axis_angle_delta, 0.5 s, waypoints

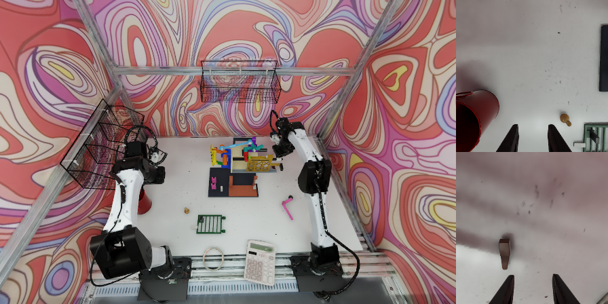R 515 -247 86, 15 -7 -99, 36 -93 12, 35. L 309 348 201, 40 -4 -91, -1 -100 5, 27. Camera -123 65 890, 64 -2 -77, -2 -100 1

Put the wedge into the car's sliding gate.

right position: -1.5 2.1 -2.8; rotation: 0.52 0.84 -0.14 7.9; gripper: 3.6
left position: 0.0 0.0 0.0; rotation: -0.86 -0.40 0.32 0.1; gripper: 2.8
